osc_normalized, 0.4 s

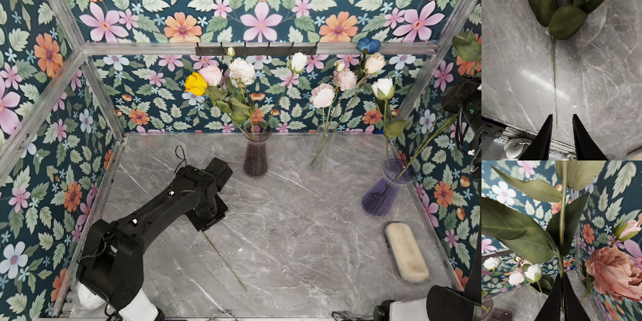R 385 -405 532, 97 -23 -10, -25 -96 -15, 3. L 272 155 115, 8 -2 -100, 61 -79 7, 29. Camera -119 61 886, 63 0 -77, 0 -100 0

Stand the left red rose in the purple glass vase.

[0.031, -0.042, -0.023, 0.001, 0.005, -0.030, 1.00, 0.001, -0.002, -0.001, 0.003, 0.001, -0.005, 0.36]
